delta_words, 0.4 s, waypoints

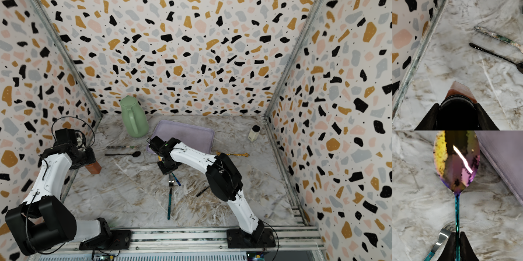R -118 813 418, -11 98 15, 83 1 56, 4. L -490 725 417, -20 89 41, 90 0 44, 43. Camera 886, 1 77 64, 100 -2 0

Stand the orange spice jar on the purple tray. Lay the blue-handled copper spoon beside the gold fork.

R right 154 up 11 away 86 tipaway 6 ccw 27 tipright 2 close 4 L right 134 up 13 away 100 tipnear 1 cw 18 tipright 1 close 43
